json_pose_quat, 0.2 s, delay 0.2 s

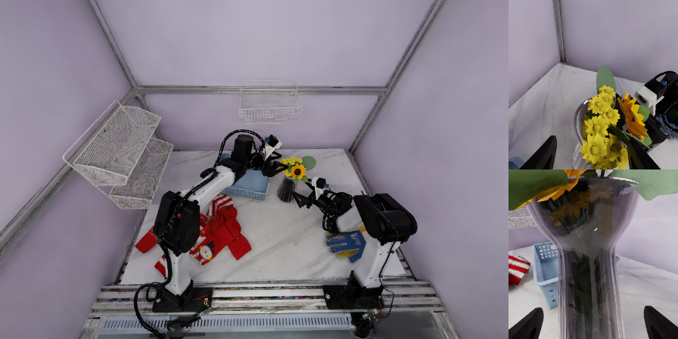R 396 -156 123, 67 74 3, 74 -67 -2, 92. L 432 -65 251, 23 -94 -26, -96 -26 10, 63. Camera -55 57 795, 63 -1 -77, -2 -100 1
{"right": {"position": [0.396, -0.156, 0.123], "rotation": [0.295, -0.640, -0.276, -0.653], "gripper": 0.092}, "left": {"position": [0.432, -0.065, 0.251], "rotation": [0.400, 0.648, -0.459, 0.457], "gripper": 0.063}}

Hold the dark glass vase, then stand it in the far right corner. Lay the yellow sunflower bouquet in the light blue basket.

{"right": {"position": [0.425, -0.124, 0.123], "rotation": [0.294, -0.634, -0.272, -0.661]}, "left": {"position": [0.435, -0.112, 0.242], "rotation": [0.402, 0.644, -0.462, 0.459], "gripper": 0.058}}
